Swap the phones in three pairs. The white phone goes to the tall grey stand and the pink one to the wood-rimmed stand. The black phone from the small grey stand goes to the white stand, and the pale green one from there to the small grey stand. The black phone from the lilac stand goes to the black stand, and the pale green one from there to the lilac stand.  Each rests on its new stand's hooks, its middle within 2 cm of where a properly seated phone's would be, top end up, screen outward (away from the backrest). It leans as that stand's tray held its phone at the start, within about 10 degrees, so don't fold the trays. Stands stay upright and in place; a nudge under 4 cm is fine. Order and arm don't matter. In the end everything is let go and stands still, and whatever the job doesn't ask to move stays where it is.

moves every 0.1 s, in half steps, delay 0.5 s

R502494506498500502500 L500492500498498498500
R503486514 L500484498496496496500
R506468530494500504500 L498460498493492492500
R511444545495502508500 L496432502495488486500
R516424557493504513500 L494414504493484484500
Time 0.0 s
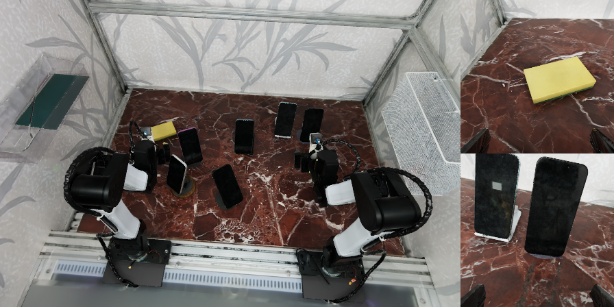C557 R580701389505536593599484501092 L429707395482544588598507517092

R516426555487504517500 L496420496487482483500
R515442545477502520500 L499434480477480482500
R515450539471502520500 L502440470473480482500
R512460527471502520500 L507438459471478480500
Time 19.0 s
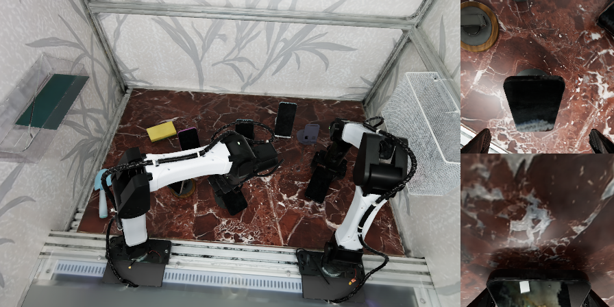C557 R594722370494599489588500452072 L504686347489594531584492554091

L494530523509496507500
L493528519507498508500
L491526511505498508500
L488524505501498508500
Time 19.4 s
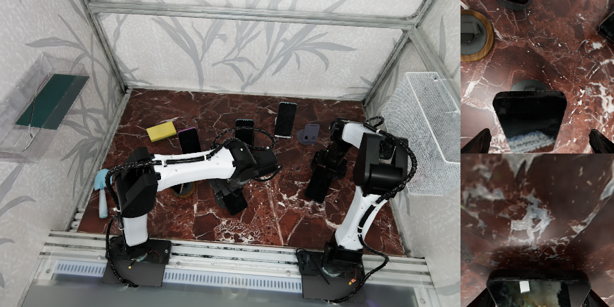C557 R594722370494599489588500452072 L503694350485591537584492554091

L486520501499498508500
L486520501497498508500
L486518501496498506500
L490516503498498506500
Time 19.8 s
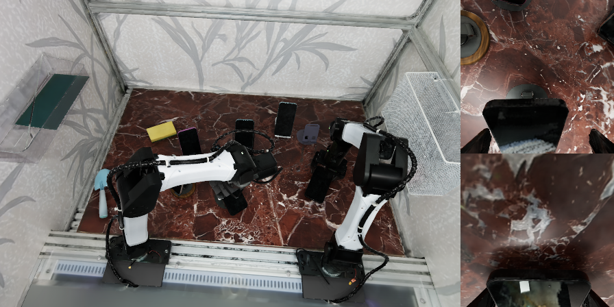C557 R594722370494599489588500452072 L503696351484591539584491554091

L492512503
L494510504
L494510504
L494510504
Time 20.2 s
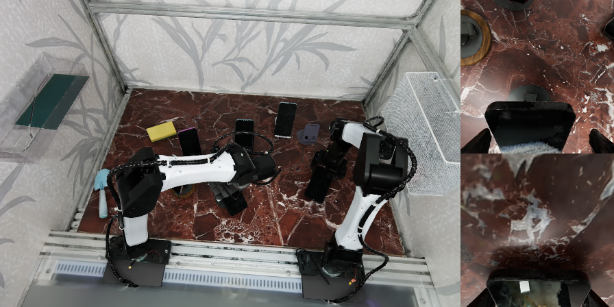C557 R594722370494599489588500452072 L502698351483591539584493554091

L496508504
L496508502
L498504502
hold
hold
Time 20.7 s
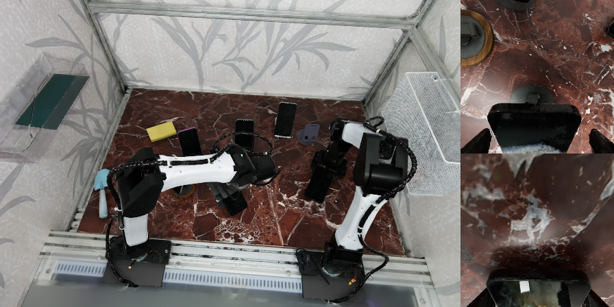C557 R594722370494599489588500452072 L502698350482591538584493554091

hold
R500500502500500500520 L500500502500500500460
R500500502500500500520 L500500500500500500460
R500500502500500500519 L500500500500500500460
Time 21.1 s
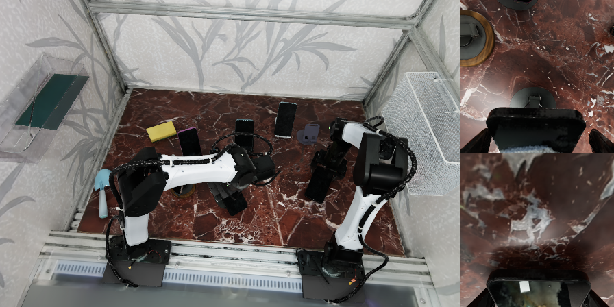C557 R594722370494599489588500452072 L501699351481591538583495555091

L500500500500500500460
R500502504 L500500500500500500460
R500502504 L500500500500500500460
R502482504500498500500 L498480500
R504462504 L494462500500500502490
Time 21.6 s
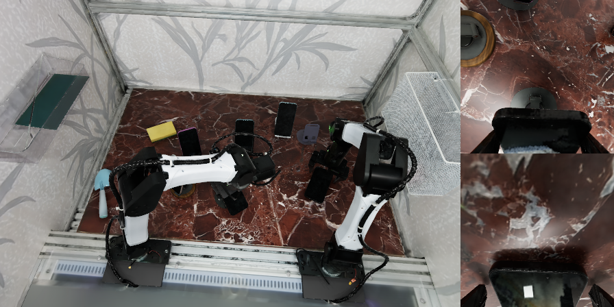C557 R594722370493599488588500452090 L501699351481591538583495555072

R509438509502498498500 L492438499500502502490
R511426511502496496500 L494416496500504500490
R502428528515490491500 L511418487494518500490
R491438543525484486500 L526426476488532501490
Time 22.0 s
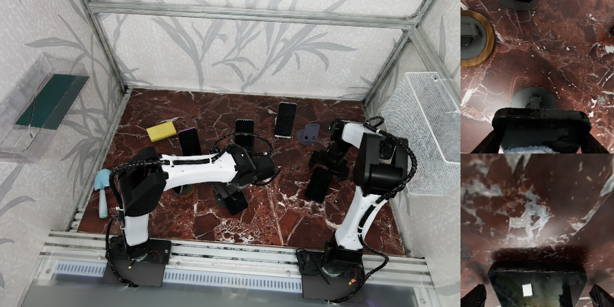C557 R594722370493599488588500452090 L501699351481591538583495555072

R490462533521486488500 L524446476488530501490
R477464548527484490500 L534462472486532501490
R470464562533486490500 L544476469484534501490
R470462564535486490500 L548480471484534499490
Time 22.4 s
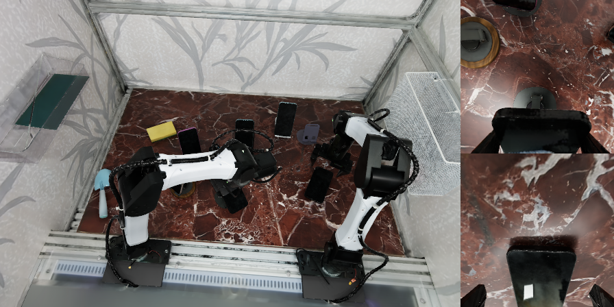C557 R595713374495600492588501452090 L501694351479590537584496555072

R461458573539484489500 L560490470482536499490
R458458581541486489500 L566498467480538499490
R465466573535488492500 L560498472482534499490
R459464577537488491500 L562508470482536497490
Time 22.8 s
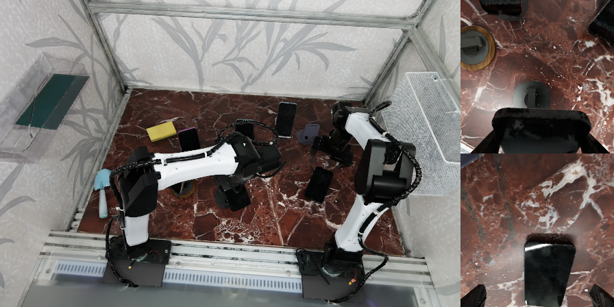C557 R593705378499600501590501457090 L505687350483592537589499545072

R458460581539488491500 L562512470480538497490
R463462575537490491500 L556508472484532497490
R458454581541490491500 L560510472482534495490
R458448587545490491500 L560512472482538495490
